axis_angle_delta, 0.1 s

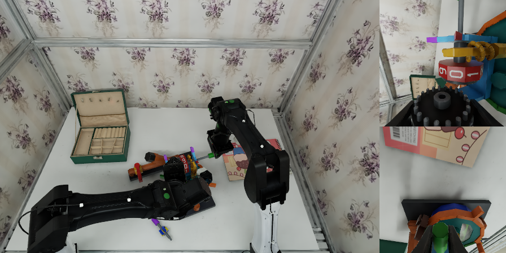R 368 -177 139, -4 9 -100, -94 -34 0, 18. L 278 -26 181, 91 7 -42, -40 -15 -90, 69. Camera -113 -62 867, 65 -1 -76, 0 -100 2

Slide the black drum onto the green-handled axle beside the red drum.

right position: 0.0 0.0 0.0; rotation: -0.98 -0.22 -0.02 0.1; gripper: 0.0
left position: -0.2 -0.2 0.0; rotation: -0.34 0.67 -0.67 1.5; gripper: 2.8
